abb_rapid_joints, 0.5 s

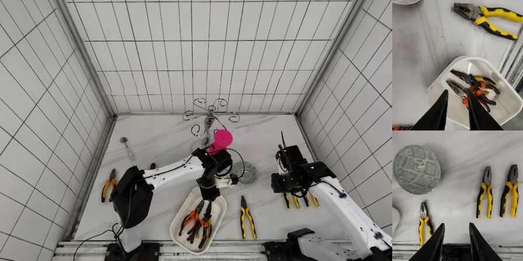R joints 13 61 53 -65 4 13, 210 -267 136, 29 0 -96, 0 -100 0, 39. L joints -54 105 84 -65 9 22, 187 3 99, -9 -14 -99, -97 -21 12, 31. Camera -132 57 884, 65 0 -76, -1 -100 -1
T_ROB_R: MoveAbsJ [13.2,61.4,52.6,-65.2,3.8,13.1], vmax, fine, tool0;
T_ROB_R: g_MoveTo 39.5;
T_ROB_L: MoveAbsJ [-54.3,105.0,83.8,-65.3,8.7,22.2], vmax, fine, tool0;
T_ROB_L: g_MoveTo 31.3;

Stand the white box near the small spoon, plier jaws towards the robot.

T_ROB_R: g_MoveTo 39.7;
T_ROB_L: MoveAbsJ [-55.3,115.1,98.1,-74.2,10.1,49.4], vmax, fine, tool0;
T_ROB_L: g_MoveTo 32.8;
